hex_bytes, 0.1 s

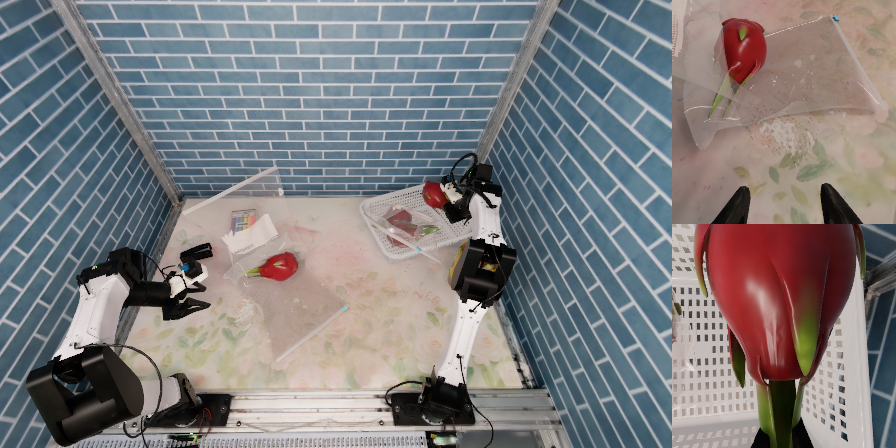R 390 763 677, -2 87 49, 93 -16 32, 12. L -345 725 354, 63 72 29, 43 -2 -90, 50. Camera 889, 0 77 64, 100 0 0

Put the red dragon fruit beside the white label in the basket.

7D97EF84C8087E6806F0F800800800800800800783
